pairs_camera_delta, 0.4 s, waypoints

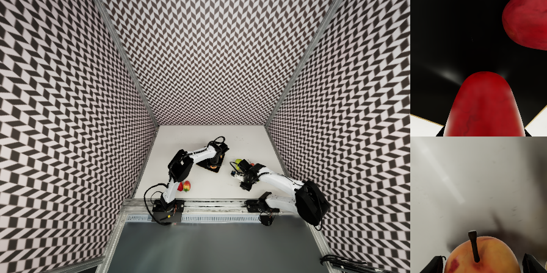R 283 341 820, 1 63 77, 49 -68 55, 61. L 65 224 883, 2 60 80, 100 -8 4, 53. Camera 882, -1 -63 -78

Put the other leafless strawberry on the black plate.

R: position x=-4 y=+0 z=+3 rotation rx=-0.1 ry=-0.2 rz=-0.4 grip=-11 | L: position x=-7 y=+10 z=+5 rotation rx=-2.2 ry=-0.4 rz=+0.5 grip=+15
